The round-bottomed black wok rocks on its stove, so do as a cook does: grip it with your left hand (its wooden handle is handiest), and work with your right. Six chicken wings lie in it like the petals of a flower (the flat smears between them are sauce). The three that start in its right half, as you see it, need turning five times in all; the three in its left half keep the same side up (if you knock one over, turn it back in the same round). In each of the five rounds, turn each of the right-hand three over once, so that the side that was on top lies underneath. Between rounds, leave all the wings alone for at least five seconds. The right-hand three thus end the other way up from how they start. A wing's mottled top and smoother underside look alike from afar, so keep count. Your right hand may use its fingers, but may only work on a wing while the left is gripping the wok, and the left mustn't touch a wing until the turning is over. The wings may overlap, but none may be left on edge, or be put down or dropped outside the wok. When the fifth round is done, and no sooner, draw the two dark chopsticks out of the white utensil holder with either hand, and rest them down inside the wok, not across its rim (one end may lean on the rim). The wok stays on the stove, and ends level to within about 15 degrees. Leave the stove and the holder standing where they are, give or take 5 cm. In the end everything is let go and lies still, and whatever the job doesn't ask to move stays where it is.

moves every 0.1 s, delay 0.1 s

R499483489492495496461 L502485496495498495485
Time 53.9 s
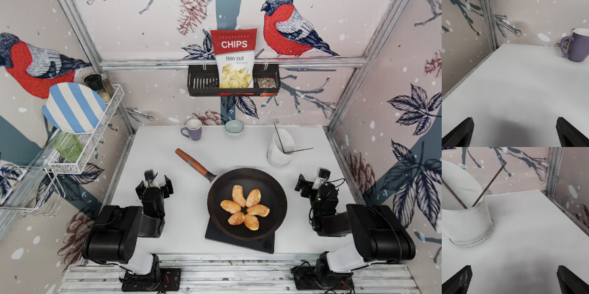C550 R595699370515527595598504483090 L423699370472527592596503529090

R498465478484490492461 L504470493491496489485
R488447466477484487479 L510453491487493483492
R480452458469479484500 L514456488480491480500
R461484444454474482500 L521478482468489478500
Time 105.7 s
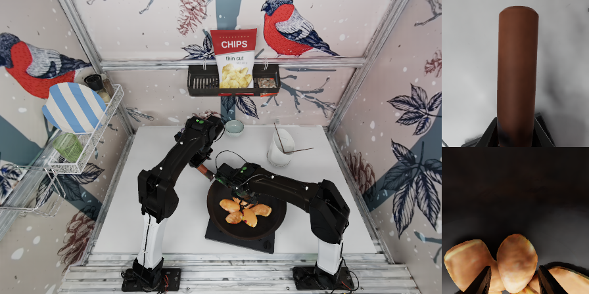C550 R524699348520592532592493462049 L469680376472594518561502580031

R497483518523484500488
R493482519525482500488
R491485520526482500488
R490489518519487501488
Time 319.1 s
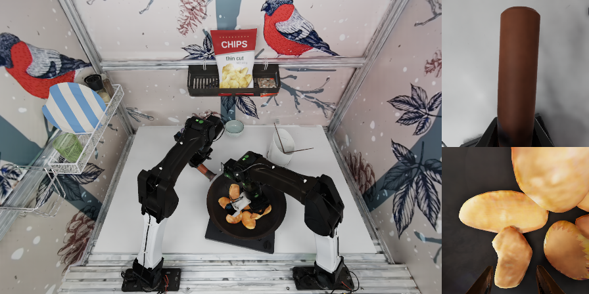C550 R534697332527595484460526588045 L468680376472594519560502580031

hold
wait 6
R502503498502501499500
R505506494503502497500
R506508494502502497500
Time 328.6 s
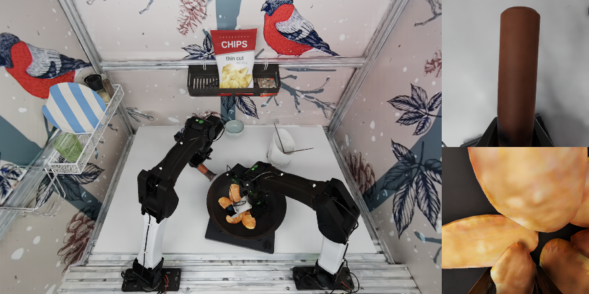C550 R532706332509599492466511593042 L468680376472594519560502580031

R510501494499502496500
R510501494499501496500
R510502494498501495500
R510502494498501495500
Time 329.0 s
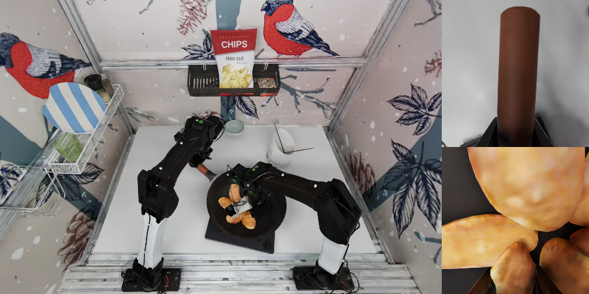C550 R532706332509599493466510594042 L468680376472594519560502580031

R509502494498501495500
R509502494497501496500
R509502494497500496500
R509502494497500496500
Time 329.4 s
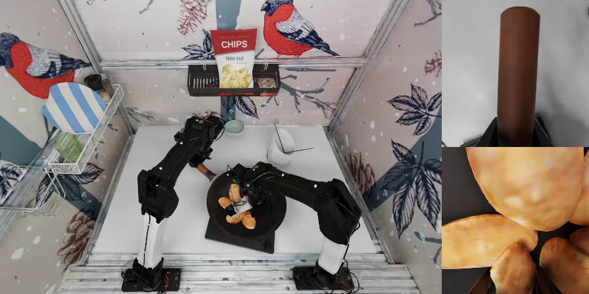C550 R532706332509599493467510594042 L468680376472594519560502580031

R509500493503499500495
R508499493509497504495
R507499495516494506491
R507499498520493505493
R506501500522492503489
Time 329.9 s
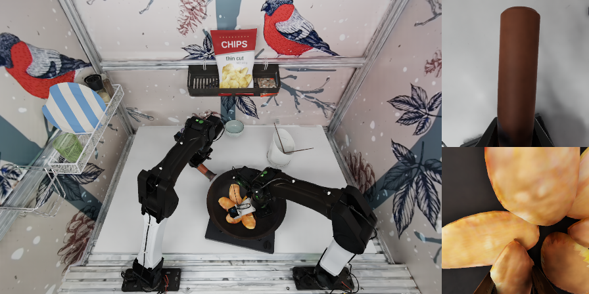C550 R533705331499600504465496594033 L468680376472594519560502580031

R505502502522492502492
R505503503517494500488
R505503504512495499488
R504502504507497497488
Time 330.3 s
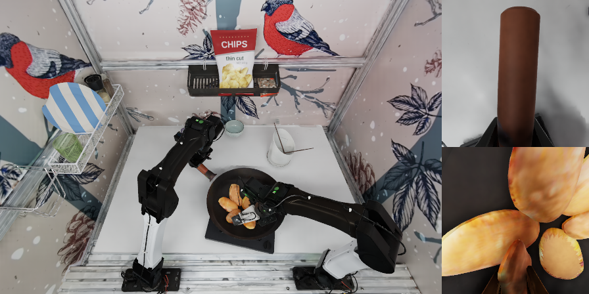C550 R533704330491597524461475588021 L468680376472594519560502580031

R504501501503498496489
R502496502502498496494
R501491502502499496494
R498482503502499496494
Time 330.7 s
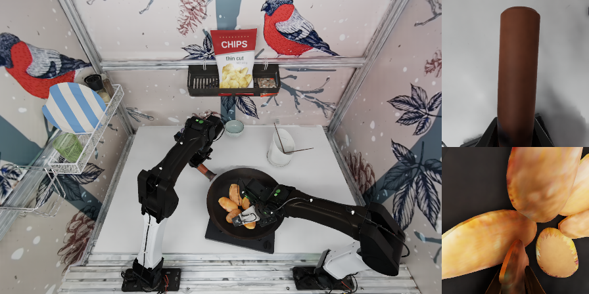C550 R533704331491596527460472587019 L468680376472594519560502580031

R495475504502499496504
R494477505502499498500
R490481506503499501500
R488484507504499504500
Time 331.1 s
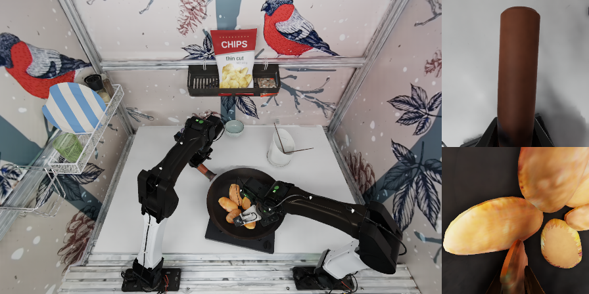C550 R535702329498597524458478588018 L468680376472594519560502580031

R485485509505499505500
R483485511506499506500
R482484511506499506500
R484487510506499506500
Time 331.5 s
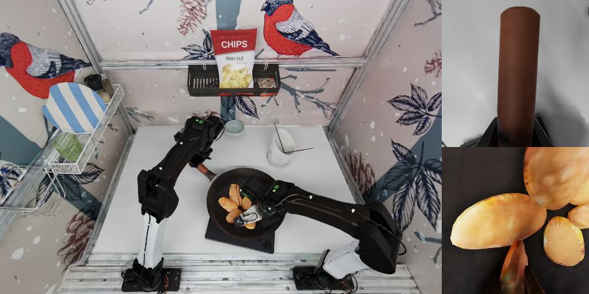C550 R536701329499597523458479588018 L468680376472594519560502580031

R488491507504499504500
R494496505503500503500
R496498503
R498499502
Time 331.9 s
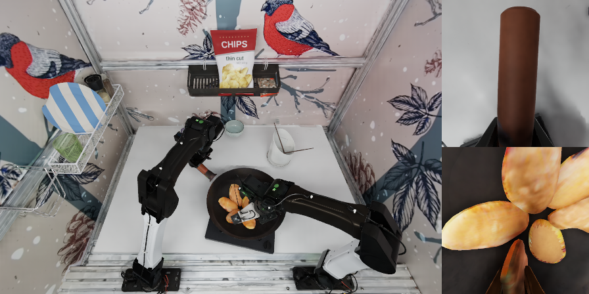C550 R533698331495596527458474587018 L468680376472594519560502580031

hold
hold
hold
hold
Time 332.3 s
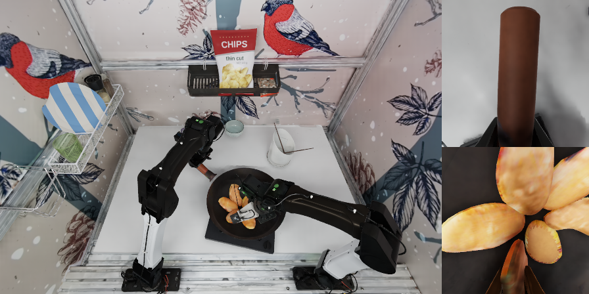C550 R532698332494596528458473586018 L468680376472594519560502580031

R500498499493506502500
R499496498487512505500
R499494498480519507500
R500495496474523508500
R503500490469526506500
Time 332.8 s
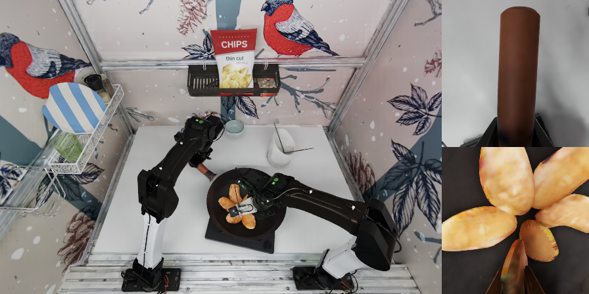C550 R531696333492597523466476591018 L468680376472594519560502580031

R504504484466527505500
R505508480464528503500
R506509479462529502500
R506509479462530500500
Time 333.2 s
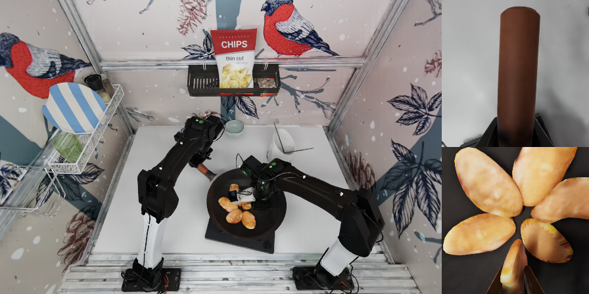C550 R530696334488599497497502600018 L468680376472594519560502580031

R505507480462530499500
R504505480463528497500
R504503480463527496500
R504502480465525494500
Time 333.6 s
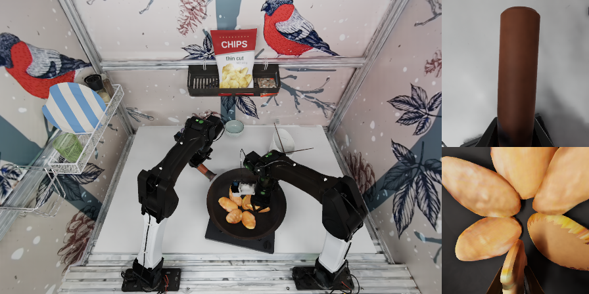C550 R531700332485594471525532591018 L468680376472594519560502580031

R504500481466523493500
R503497482474516495500
R504497481480510496500
R505497481485505497500
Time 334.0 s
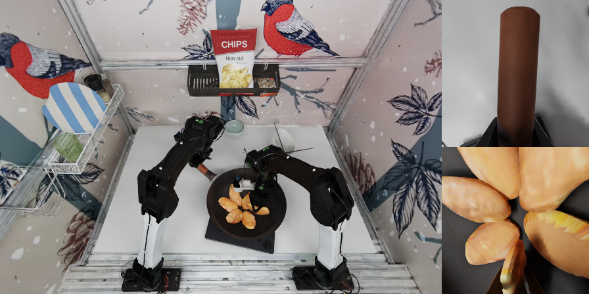C550 R531701332481588456542548577018 L468680376472594519560502580031

R506498483487503497500
R505498485489503498500
R505498486490502498500
R504499488491502498500
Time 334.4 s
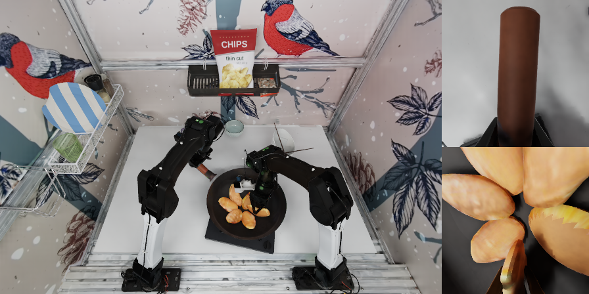C550 R531700330480585451545552572018 L468680376472594519560502580031

R504500491493501498500
R504500494496501498500
R504500495497500498500
R504500496
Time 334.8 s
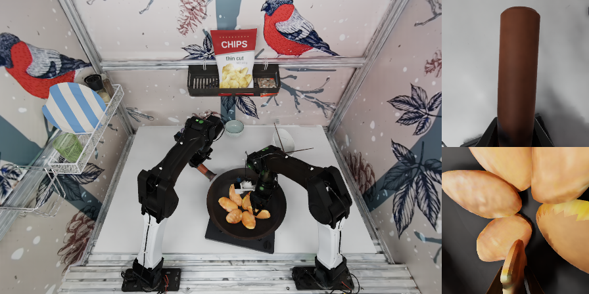C550 R531700328479582447546556569018 L468680376472594519560502580031

R504501497
R503502498
R503502499
R503502500
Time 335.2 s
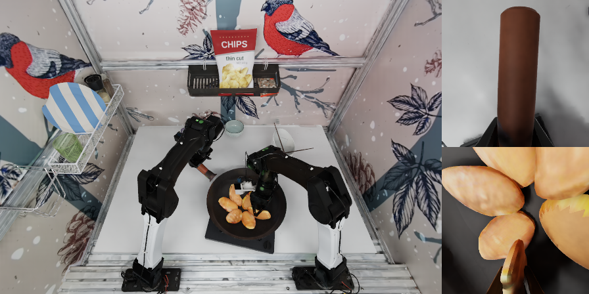C550 R532700328479581446546557568017 L468680376472594519560502580031

R503502500
R503501500
R502501500
R502501500
R502501500
R502501500
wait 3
R503506498
R505512497
R506512499
R507513501
R508513505502496497500
R509513507503496496500
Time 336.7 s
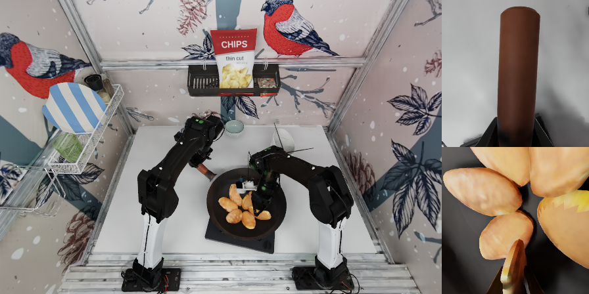C550 R532700328475579445547560564017 L468680376472594519560502580031

R507510505503496496514
R505507503503495496509
R498490512506494496514
R487470523511494499508
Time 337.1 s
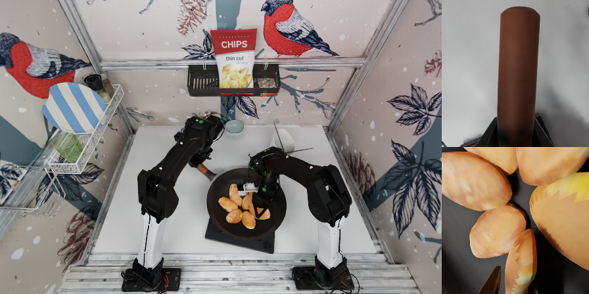C550 R534701327480580443549558564029 L468680376472594519560502580031

R481463519518502493525
R476462506521512488520
R472476485523523482511
R465486481529531482500
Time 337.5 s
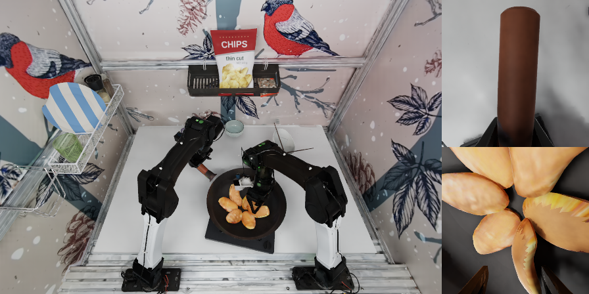C550 R532697332490587451554546571055 L468680376472594519560502580031

R465502488533535486500
R465515500536537490500
R470511514529530499500
R472501522523521506500
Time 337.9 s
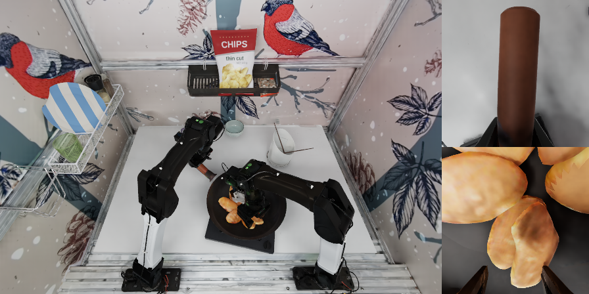C550 R528699319512596474579507562056 L468680376472594519560502580031

R471493522516513512500
R472491519513507513500
R474490515510504513500
R475490514509502513500
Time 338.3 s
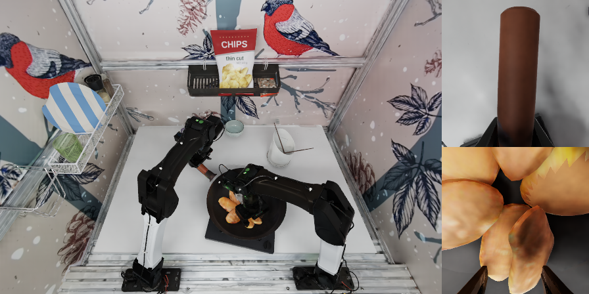C550 R527701321513597482586499551056 L468680376472594519560502580031

R476490512508501513500
R479491510507500512500
R484493507505499509500
R490496504502499505500
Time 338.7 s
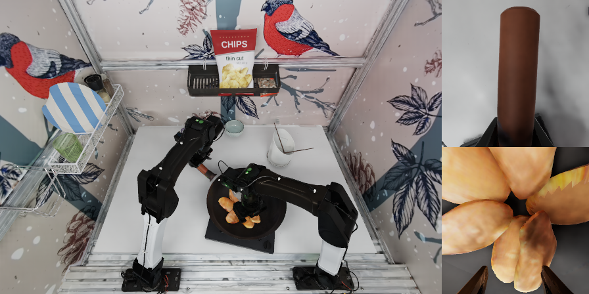C550 R523699324504599489587502550056 L468680376472594519560502580031

R494499502
R497499501
R499501499
R501502498
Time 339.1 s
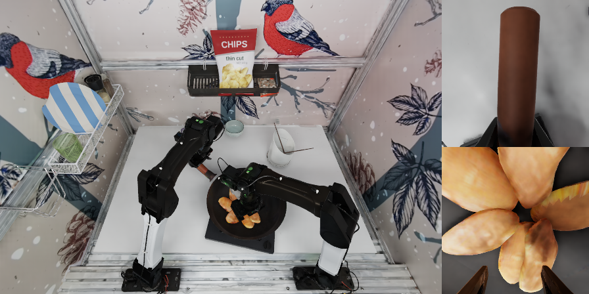C550 R521698325501600491587504550056 L468680376472594519560502580031

R502503498
R502502498
R502502499
R502502499
R502502499
R502502499
R502502499
R502500497501502497494
R503499496503503495494
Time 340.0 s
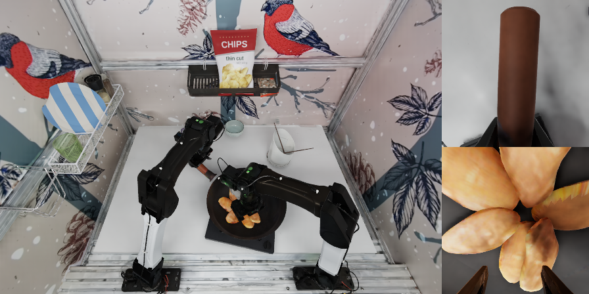C550 R521698325501600491586504550055 L468680376472594519560502580031

R504496495505505494488
R505494496507507492488
R506493498509509492488
R506491499510509492488
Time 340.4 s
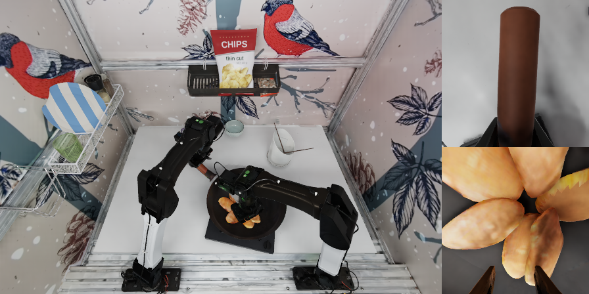C550 R521698322505600492587500550040 L468680376472594519560502580031

R507500501508508495488
R508507502506506497488
R511511503504503498488
R511512502504500499488
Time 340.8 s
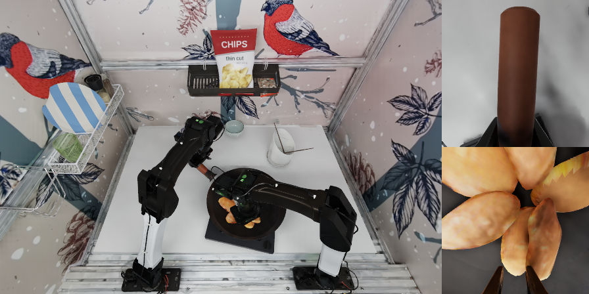C550 R522699320511599496589492545020 L468680376472594519560502580031

R514506506503489501490
R518501509502478503492
R524500511500466503495
R528502512498459501500
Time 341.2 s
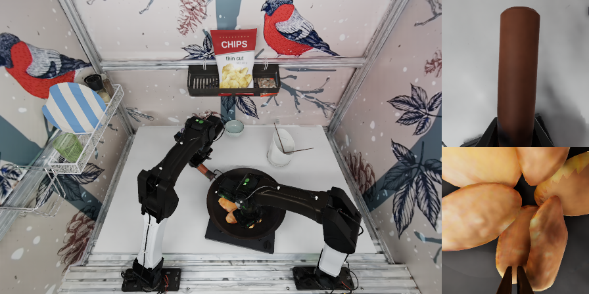C550 R524702320510599497585493553004 L468680376472594519560502580031

R528505513497455500500
R526507513496452500500
R524507515496450501500
R520505517496449502500
